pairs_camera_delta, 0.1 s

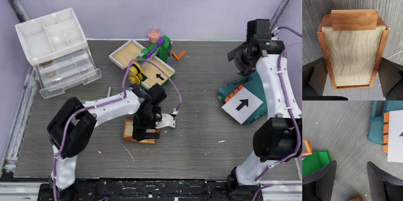R 317 -132 928, 18 -6 98, 56 83 -5, 50. L -39 119 1008, 17 54 82, -7 84 -54, 77. Camera 980, 0 -49 -87

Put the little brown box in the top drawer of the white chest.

R: position x=+0 y=+0 z=+0 | L: position x=-1 y=-17 z=-33 rotation rx=+3.9 ry=+3.7 rz=-2.1 grip=-13
